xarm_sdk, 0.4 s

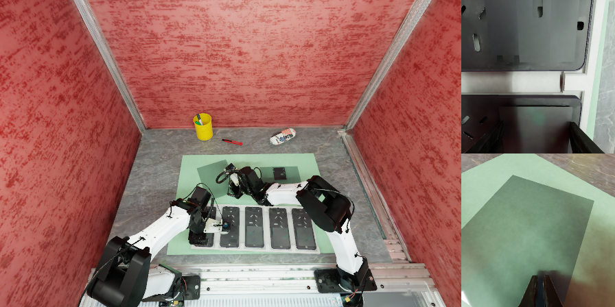R 404 79 19, 57 54 -62, 69 -72 0, 4. L 178 188 35, 0 -18 -98, -100 9 -2, 67. Camera -86 87 883, 61 -1 -79, -4 -100 -2
right.set_servo_cartesian([404.2, 78.6, 18.8, 179.7, -51.6, 43.9])
right.set_gripper_position(39)
left.set_servo_cartesian([178.2, 188.0, 35.1, -179.0, -10.4, -95.4])
left.set_gripper_position(602)

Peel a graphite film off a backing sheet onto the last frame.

right.set_servo_cartesian([402.3, 76.6, 12.1, 179.8, -50.2, 43.8])
right.set_gripper_position(36)
left.set_servo_cartesian([177.1, 188.2, 32.5, -179.8, -10.1, -94.9])
left.set_gripper_position(573)
